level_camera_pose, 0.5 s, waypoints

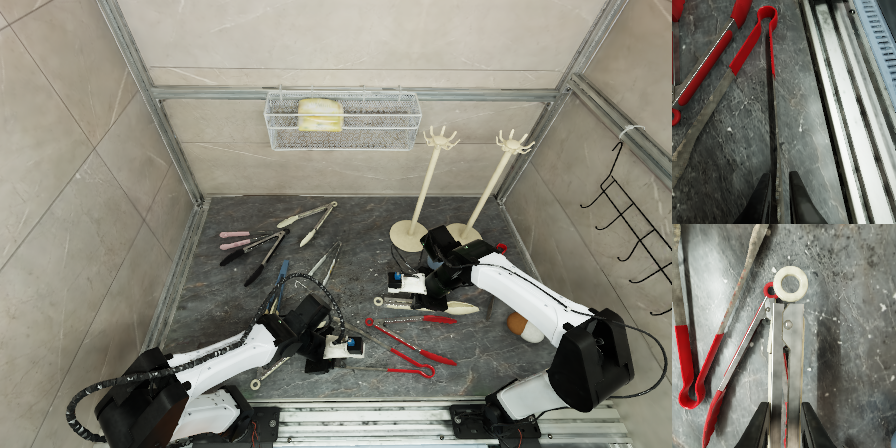R 215 761 370, -33 94 3, 7 -1 100, 24. L 26 814 238, 64 76 -8, -12 0 -99, 14. Camera 886, 1 77 64, 100 -1 0
R554690343467594503507499600024 L506704309564576492488500401014

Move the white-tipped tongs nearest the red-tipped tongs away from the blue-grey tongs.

R577699325468594511532500595000
